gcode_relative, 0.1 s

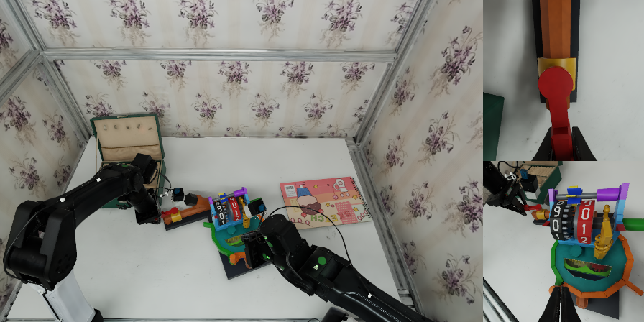R 210 -85 177, 56 55 -62, 52 -82 -25, 0. L 330 192 63, 4 -17 -99, -94 -35 2, 16. Camera -113 -62 867, 65 -1 -76, 0 -100 2

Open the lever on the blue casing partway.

T2 G91 G1 X0.4 Y-0.3 Z0.0 A0.0 B0.0 C0.0 S15.1
